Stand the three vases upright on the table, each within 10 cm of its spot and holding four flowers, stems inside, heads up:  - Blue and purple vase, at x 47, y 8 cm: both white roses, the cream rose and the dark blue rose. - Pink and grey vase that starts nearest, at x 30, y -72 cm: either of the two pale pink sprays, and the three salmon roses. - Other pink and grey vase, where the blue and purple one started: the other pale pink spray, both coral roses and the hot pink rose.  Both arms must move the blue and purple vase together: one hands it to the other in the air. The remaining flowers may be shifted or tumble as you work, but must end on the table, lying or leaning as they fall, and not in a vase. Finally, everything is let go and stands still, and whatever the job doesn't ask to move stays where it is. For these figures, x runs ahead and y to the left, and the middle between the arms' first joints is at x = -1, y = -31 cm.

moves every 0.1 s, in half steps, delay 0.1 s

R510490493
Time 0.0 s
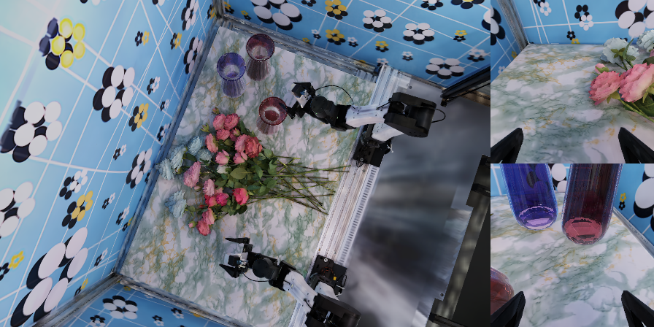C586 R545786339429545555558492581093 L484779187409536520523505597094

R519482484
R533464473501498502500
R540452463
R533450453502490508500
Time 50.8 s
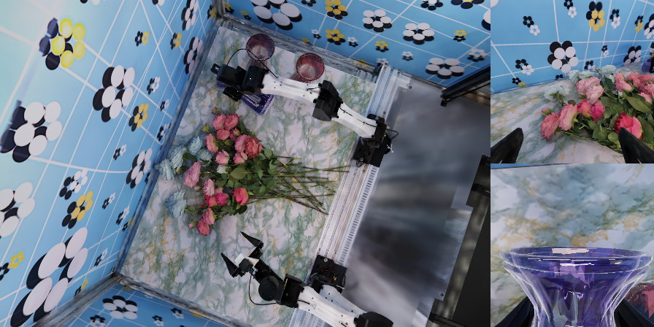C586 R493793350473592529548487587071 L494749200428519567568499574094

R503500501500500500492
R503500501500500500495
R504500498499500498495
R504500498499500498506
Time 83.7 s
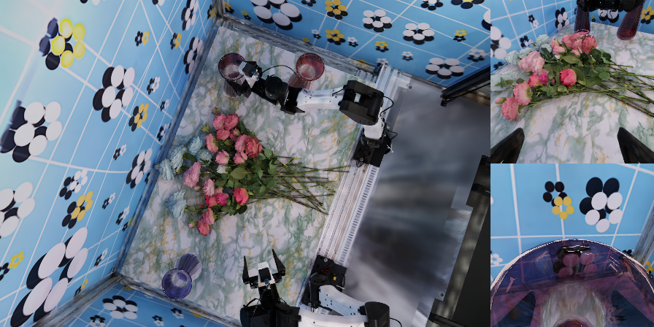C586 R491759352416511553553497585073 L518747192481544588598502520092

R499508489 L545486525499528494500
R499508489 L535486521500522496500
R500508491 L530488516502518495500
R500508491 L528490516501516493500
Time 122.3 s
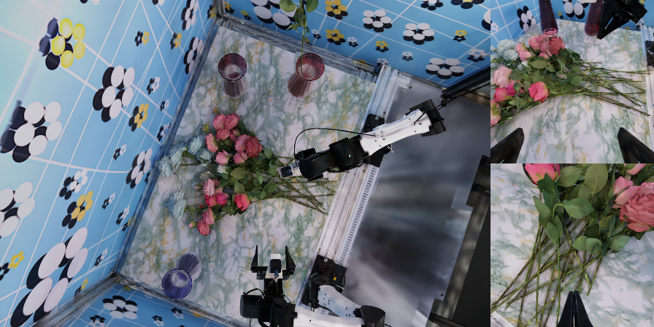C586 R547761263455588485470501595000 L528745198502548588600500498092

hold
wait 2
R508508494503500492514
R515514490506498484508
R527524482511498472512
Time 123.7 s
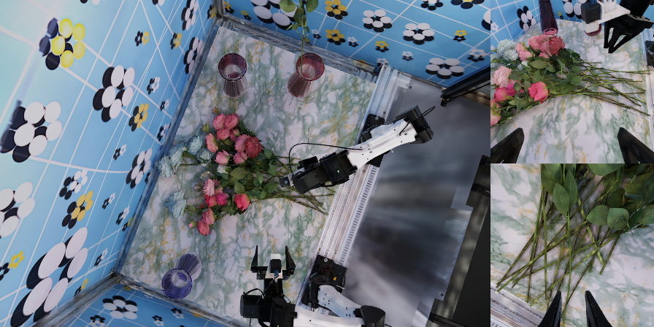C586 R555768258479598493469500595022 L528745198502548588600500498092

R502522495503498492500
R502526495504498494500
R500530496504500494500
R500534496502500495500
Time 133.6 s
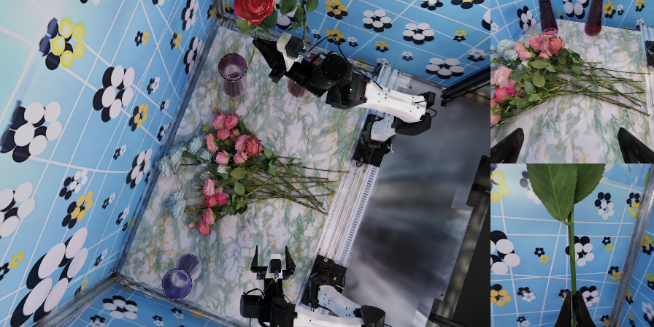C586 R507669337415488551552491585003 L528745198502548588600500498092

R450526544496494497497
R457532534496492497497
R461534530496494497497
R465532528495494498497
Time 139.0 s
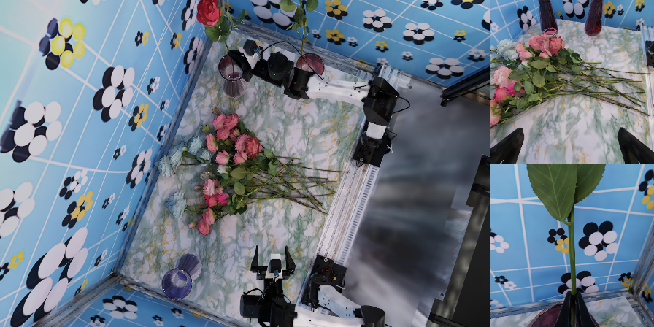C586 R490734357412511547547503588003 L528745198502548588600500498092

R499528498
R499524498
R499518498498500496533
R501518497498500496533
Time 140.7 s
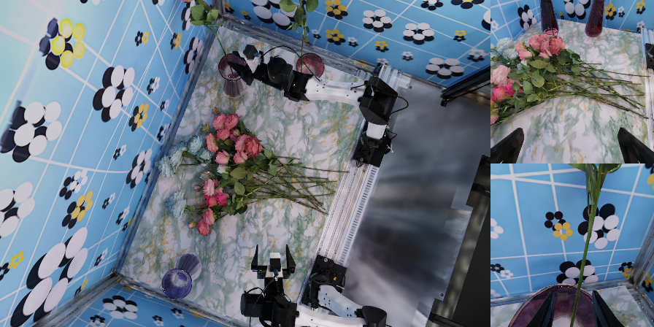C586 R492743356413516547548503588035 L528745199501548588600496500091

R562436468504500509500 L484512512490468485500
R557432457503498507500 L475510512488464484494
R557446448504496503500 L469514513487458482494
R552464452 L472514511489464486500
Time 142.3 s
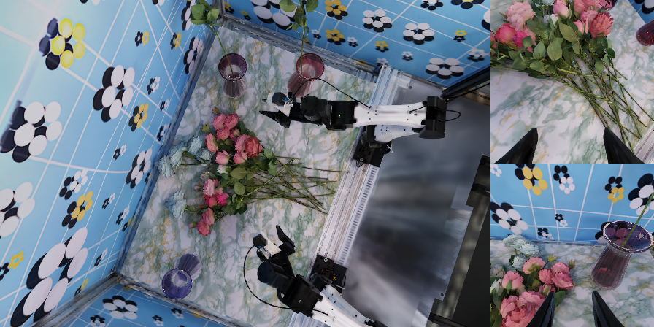C586 R518740313411539522524499597035 L525754210480570568576468556063

R567504450501476479500 L456486515491454495495
R577506453504466480500 L457488516490450494495
R591508454504458480500 L456490519488446490492
R595510454504450480500 L459496516489442486494
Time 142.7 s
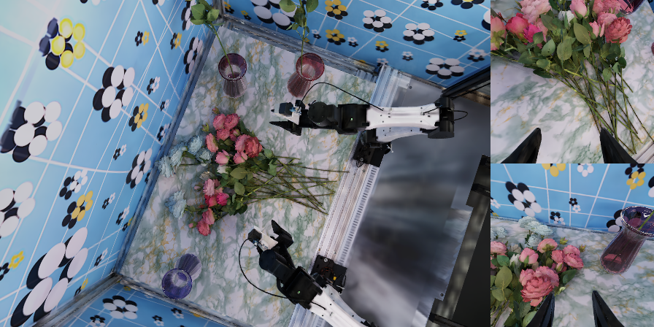C586 R526741305413547512512498599035 L522754214475576560563466570056

R597514457506448479500 L460498513486440485491
R598520455506444479500 L461500512486440485494
R600524449506442479500 L463502511486440485492
R603522446505440478500 L465502510486440485494
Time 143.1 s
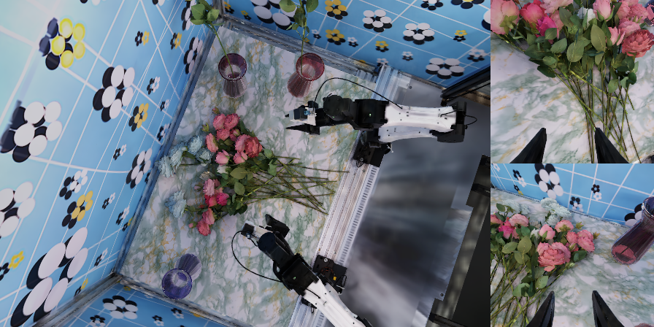C586 R537742301415553497494497600035 L520756218473582550545465582047

R602522444503440479500 L467502509485440483492
R604520443503438479500 L469502510485442483494
R595512447501444484500 L472504507483442484492
R584502453501450488500 L474508506483442484494
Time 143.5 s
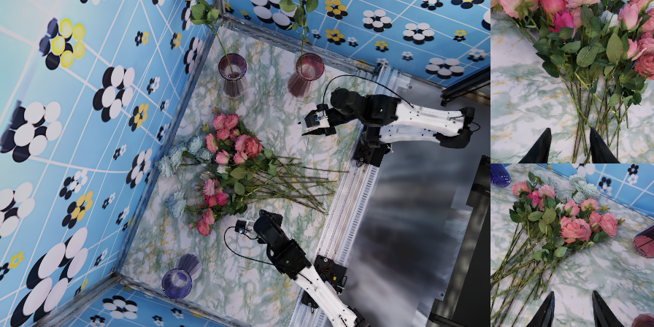C586 R552747295427563476467498594035 L516757223473590536516468593036

R559488462500464496500 L476508505481444483492
R539480470501474502500 L477508507481444483494
R525478479500484504500 L479516503481450485493
R519476484500488504500 L482526500483454488500
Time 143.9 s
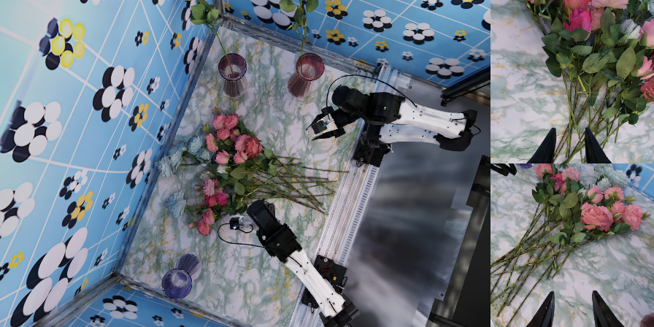C586 R558749292435567466454500589035 L513759227478595523490474596027

R516476488501492506500 L483536493486466494500
R514476489501492506500 L480536492488476499500
R512478492501494506500 L479530494491486504500
R506486495 L478528495492490506500
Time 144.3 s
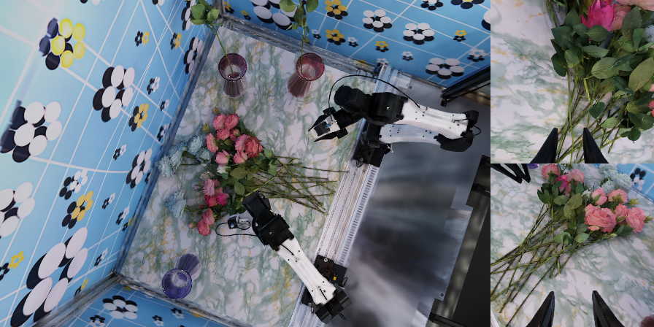C586 R560747290435566464451499587035 L512764228483597516475480595024

R504496498 L479524493493492508500
L479526493493492508500
L479528493493494508500
L477528493493494508500
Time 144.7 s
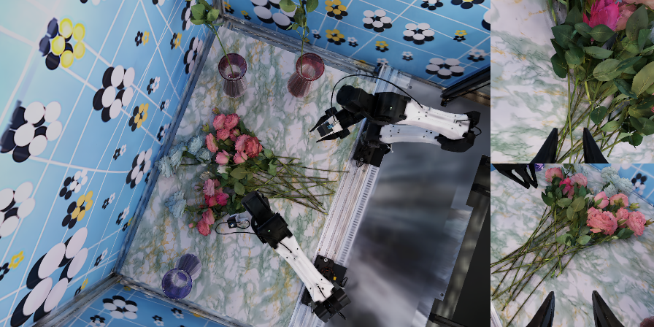C586 R561746290435566463449498586035 L512767228483597516474480594024

L477530493493494508500
L479528493493494508500
L480522492493494508500
L480516492493494508500
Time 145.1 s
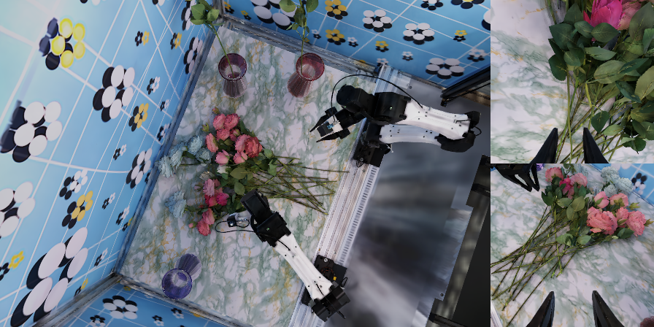C586 R561746290435566463449498586035 L511769229483597516474480594024

L480514492493494508500
L481514489493496508500
L481514489493496508500
L483512488493496508500
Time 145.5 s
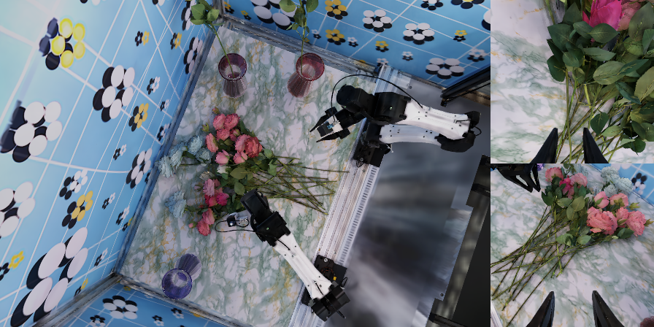C586 R561746290435566463449498586035 L511770229483597516474480594024

L484510490492496506500
L489506492495496504500
L493502495
L496498497
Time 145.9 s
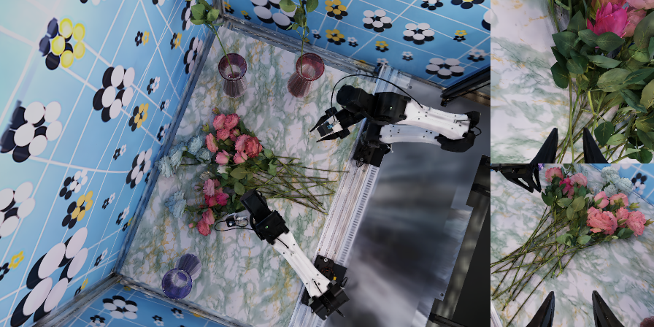C586 R561746290435566463449498586035 L510771228480597513473482595024

hold
hold
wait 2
L497510499500500500492
L494524501500500500492
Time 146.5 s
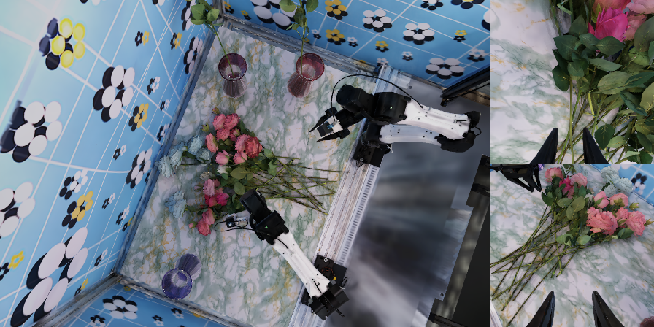C586 R561746290435566463449498586035 L509771228479597512472482594022

L486542503500500500494
L480554505
L478560509
L480560510
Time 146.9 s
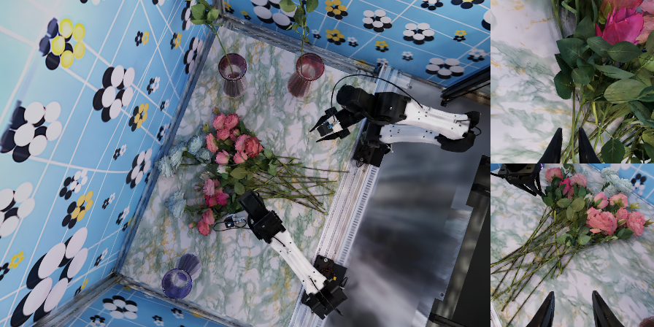C586 R561746290434566463449498586035 L508776227479597512471483594015

L482550513
L485544514
L487528515
L491526513
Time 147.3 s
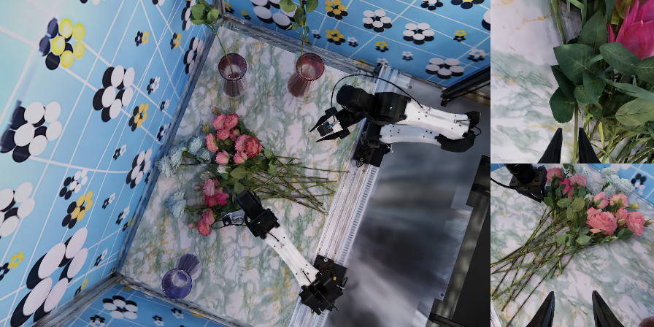C586 R561746290434566463449498586035 L505785227479597511470483594015

L492524511
L495524507
L496526506
L496524506
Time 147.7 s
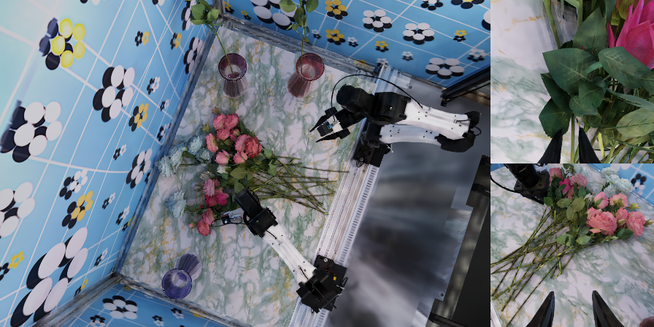C586 R561746290434566463449498586035 L504788228479597512470482594015

L496524506
L498520505
L500520504
L500520504
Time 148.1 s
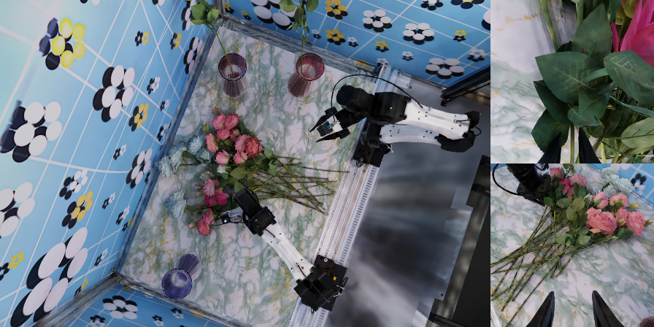C586 R561746290434566463449498586035 L503791229478597512470482594015

L500518504
L500514504
L501510502
L503508501
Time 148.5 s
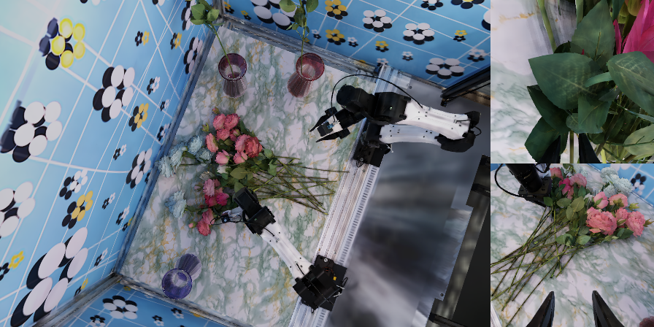C586 R561746290434566463449498586035 L503792229478597512470482594015

L503508501
L503506501
L503504501
hold
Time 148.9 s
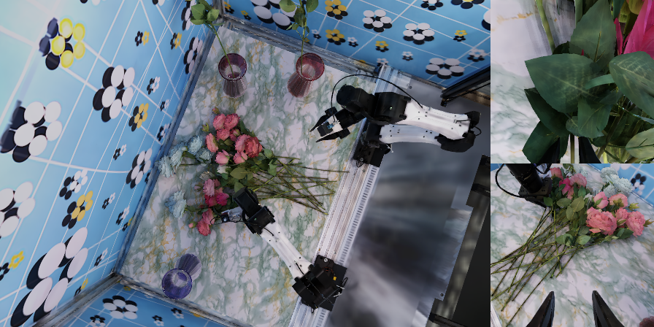C586 R561746290434566463449498586035 L503793229479597512471482594015

hold
hold
L501500502502498499485
L501500502502498499485
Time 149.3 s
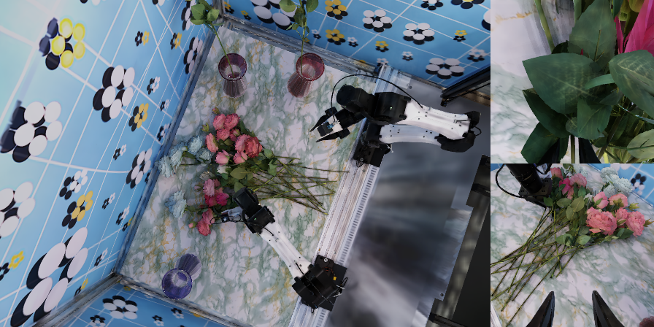C586 R561746290434566463449498586035 L503793229479597512472482594010

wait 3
L501490502
L501480502499498503497
L501460502
L501444502499498507497
L497422499494498512497
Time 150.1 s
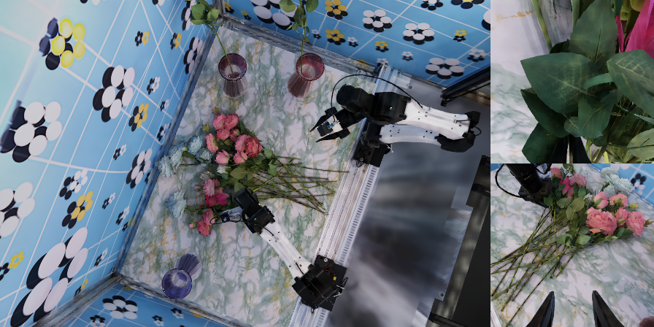C586 R561746290434566463449498586035 L503793229479597512472483594004

L494404496493498517497
L492380488486496522497
L494368478479496526497
L497362466473496527497
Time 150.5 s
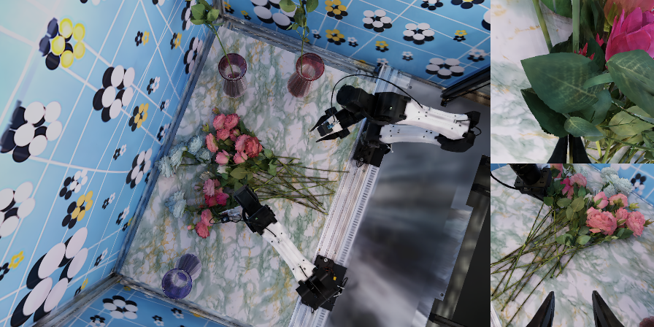C586 R561746290434566463449498586035 L503786229477597508471485595004

L501362455467496527497
L502376450468496525497
L504388449471496523497
L505420455477496518497
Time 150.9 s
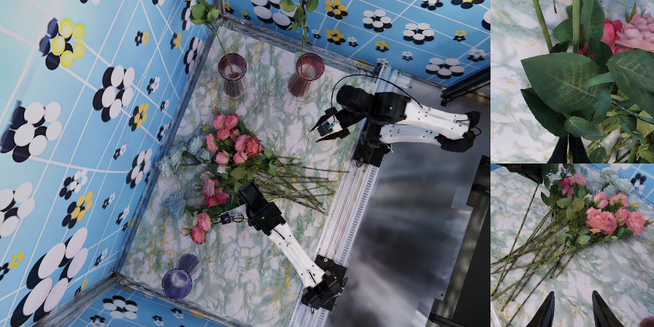C586 R561746290434566463449498586035 L502767227467594497472493596004

L505444464485498514497
L503458474490498512497
L501460484496500511497
L500460487499500512497
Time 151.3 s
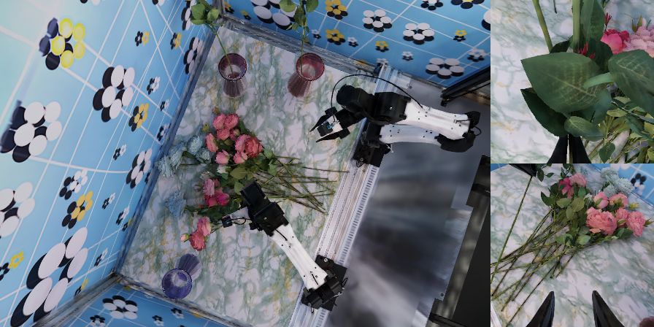C586 R561746290434566463449498586035 L502764224465593489471500596004

L499460489499500512497
L498464492501500511497
L498474496499500507497
L497488499
